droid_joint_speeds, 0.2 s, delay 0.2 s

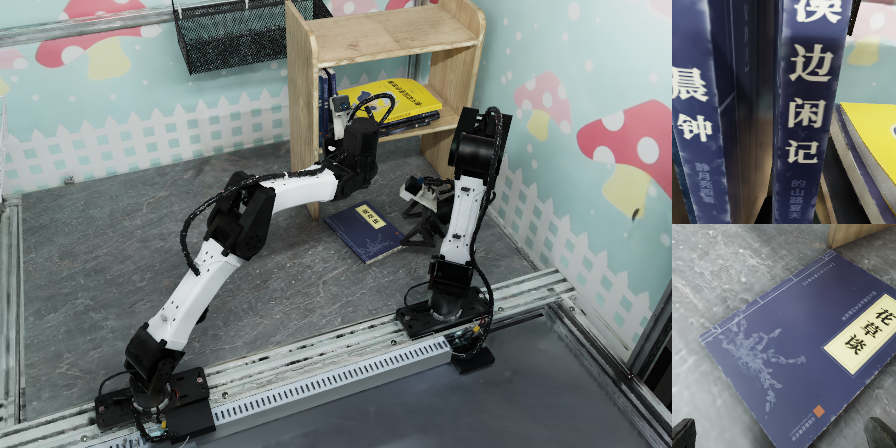R joints -41 96 42 -54 -53 -111, 227 -323 57, 38 72 -58, 88 -48 -2, 92. L joints -66 142 123 15 -64 -8, 400 -202 258, 100 -1 -3, -1 -100 9, 9. Camera -726 236 1018, 70 -28 -66, -36 -93 1

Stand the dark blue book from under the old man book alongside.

[0.00, 0.00, 0.00, 0.00, 0.00, 0.00, 0.00, 0.00, 0.00, -0.05, 0.06, 0.04, -0.02, 0.74]
